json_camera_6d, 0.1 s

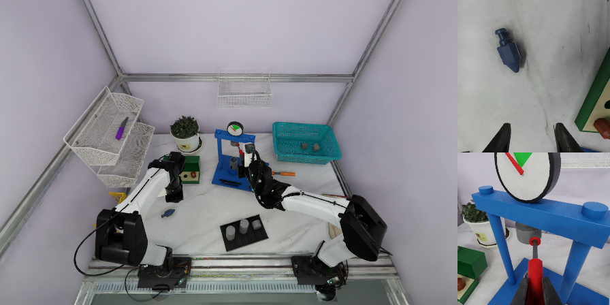R 60 16 796, -29 -60 75, 96 -22 20, 14. L -231 193 822, -10 57 82, -22 -81 54, 41. Camera 869, 0 -63 -77
{"right": {"position": [0.060, 0.016, 0.796], "rotation": [-0.044, -0.771, -0.636, 0.956, -0.218, 0.198], "gripper": 0.014}, "left": {"position": [-0.231, 0.193, 0.822], "rotation": [-0.970, 0.125, -0.208, -0.221, -0.814, 0.538], "gripper": 0.041}}

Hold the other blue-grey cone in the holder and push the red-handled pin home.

{"right": {"position": [0.060, 0.016, 0.796], "rotation": [-0.044, -0.771, -0.636, 0.956, -0.218, 0.198], "gripper": 0.000}, "left": {"position": [-0.246, 0.211, 0.812], "rotation": [-0.941, 0.228, -0.252, -0.334, -0.760, 0.557], "gripper": 0.042}}
